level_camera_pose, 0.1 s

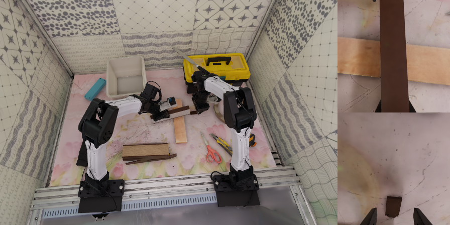R 166 882 560, -4 100 1, 24 2 -97, 44. L -7 867 516, 63 76 14, 22 0 -98, 22. Camera 920, 0 85 52, 100 0 0
R542721390496600501524502403044 L498717379563576514522500402022

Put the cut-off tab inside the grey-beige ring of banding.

R543721390499600501524501403045 L498717379563576514522501402000
